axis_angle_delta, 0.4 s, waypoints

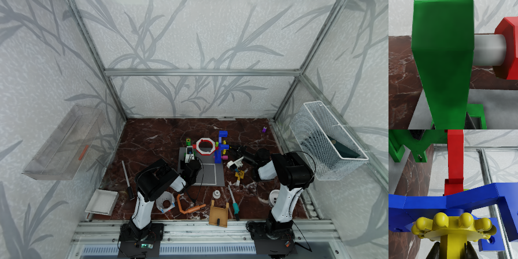R 384 -137 139, 56 83 2, -1 -2 100, 24. L 386 86 67, 97 5 -25, 5 -100 -4, 15. Camera -111 61 894, 64 -1 -77, -1 -100 0

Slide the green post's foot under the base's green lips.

right gripper: 0.0
left position: -0.2 0.8 0.1; rotation: -0.40 -0.11 -0.91 6.3; gripper: 4.9
